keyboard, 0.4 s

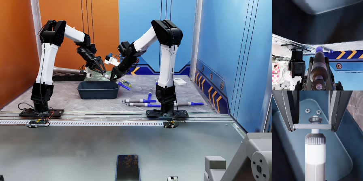R -135 375 1239, -62 74 27, 41 0 91, 18. L -196 336 1265, 70 63 -33, 41 2 91, 24. Camera 491, 0 34 94, 100 0 0

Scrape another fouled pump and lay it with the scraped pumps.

R> x18 L> a1 f4 w1 x24
